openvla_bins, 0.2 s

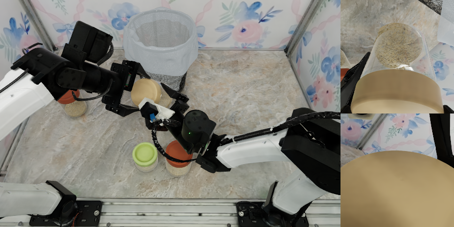R -44 -48 639, -58 -70 42, 64 -71 -30, 83. L -80 -57 587, 61 14 78, 30 -95 -7, 87. Camera 714, 0 -56 -83

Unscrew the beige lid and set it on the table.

128 128 128 128 128 128 182 127 130 128 123 127 121 193
